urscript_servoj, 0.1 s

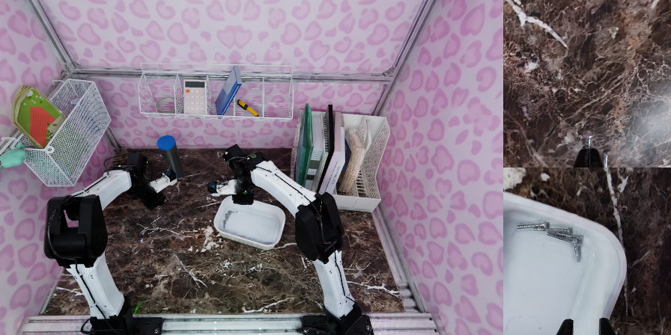R joints 36 124 112 -64 -3 -54, 382 -16 116, 17 18 -97, 99 -1 17, 18. L joints 1 111 79 -45 12 45, 405 282 57, 21 -20 -96, -70 -72 0, 3. Camera -107 -46 876, 64 -1 -77, -1 -100 1
servoj([0.6273, 2.1605, 1.9558, -1.1209, -0.0441, -0.9420]) # right
rq_move(205) # right
servoj([0.0209, 1.9293, 1.3740, -0.7865, 0.2107, 0.7824]) # left
rq_move(248) # left

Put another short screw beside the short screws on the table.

servoj([0.6435, 2.2206, 1.9954, -1.1275, -0.0394, -0.9798]) # right
rq_move(203) # right
servoj([0.0493, 1.9672, 1.3723, -0.7626, 0.2042, 0.7688]) # left
rq_move(255) # left
